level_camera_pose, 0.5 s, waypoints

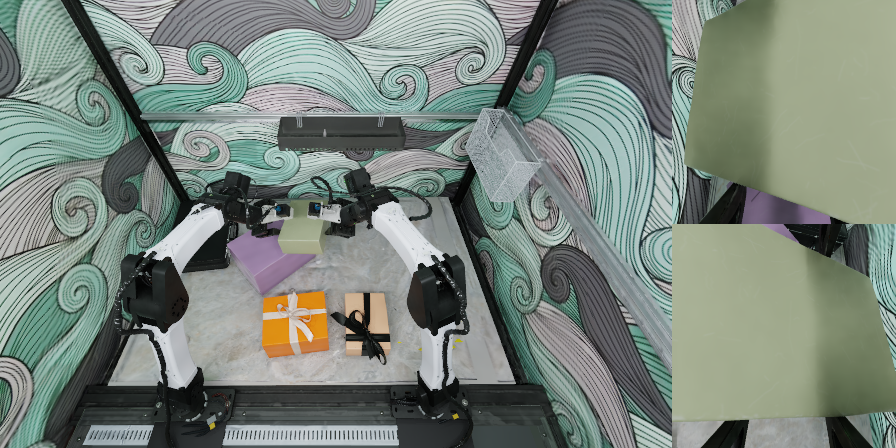R -24 662 563, -59 74 33, 4 -38 93, 56. L -170 679 581, 66 68 32, 2 41 -91, 57. Camera 882, 0 76 65, 100 0 0
R494665391441574533504462593056 L458670395566568532502541409057

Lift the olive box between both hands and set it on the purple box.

R470669393440574531501462593055 L438672393569566528501538407056
